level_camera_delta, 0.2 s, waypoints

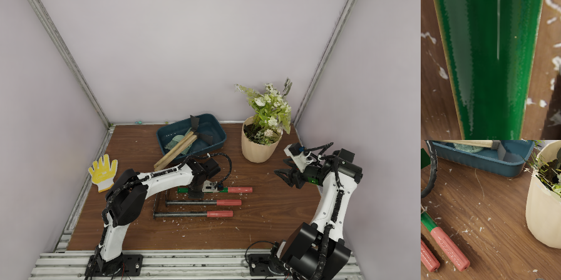R 255 628 400, -62 51 60, 70 0 72, 59. L -79 851 416, -10 97 22, 0 22 -98, 22. Camera 883, -1 76 65, 100 1 0

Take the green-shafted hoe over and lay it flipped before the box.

R500500500500500500501 L491502500501499505478
